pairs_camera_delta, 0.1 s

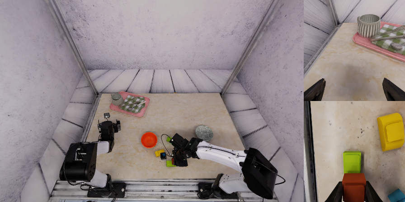R 138 362 795, -26 64 73, -4 -76 65, 30. L -293 150 922, -25 -39 89, 97 -14 22, 88. Camera 895, 0 -65 -76

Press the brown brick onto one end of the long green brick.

R: position x=+2 y=+3 z=+0 rotation rx=+0.5 ry=-0.4 rz=-0.6 grip=-30 | L: position x=+0 y=+0 z=+0
